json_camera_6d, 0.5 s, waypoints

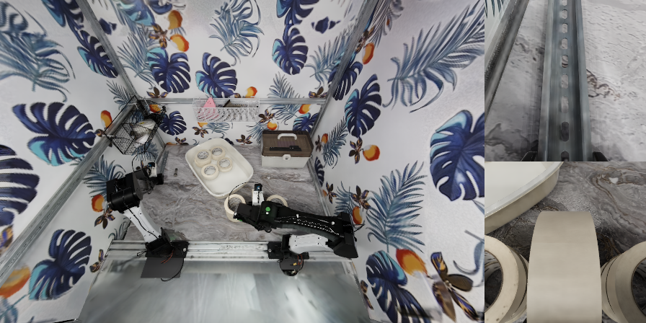R 69 204 742, 1 -8 100, 100 -1 -1, 36. L -562 103 1053, -9 -20 98, 99 -11 7, 34. Camera 891, 0 -64 -77
{"right": {"position": [0.069, 0.204, 0.742], "rotation": [-0.010, -0.997, -0.081, 1.000, -0.009, -0.013], "gripper": 0.036}, "left": {"position": [-0.562, 0.103, 1.053], "rotation": [-0.088, -0.975, -0.204, 0.992, -0.105, 0.073], "gripper": 0.034}}

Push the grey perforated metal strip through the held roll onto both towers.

{"right": {"position": [0.069, 0.203, 0.742], "rotation": [-0.010, -0.997, -0.083, 1.000, -0.009, -0.014], "gripper": 0.000}, "left": {"position": [-0.546, 0.077, 0.974], "rotation": [-0.005, -0.942, -0.337, 1.000, 0.002, -0.019], "gripper": 0.000}}
